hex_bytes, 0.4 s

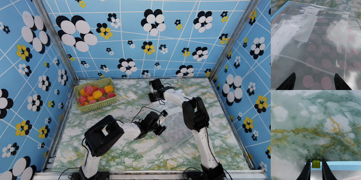R 126 867 639, -16 86 48, 94 -1 33, 19. L 160 836 413, 65 60 46, 58 0 -82, 68. Camera 884, -1 77 64, 100 1 0

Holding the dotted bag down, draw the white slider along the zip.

81A7EA7DD808811801E967217F987E7F581380E434
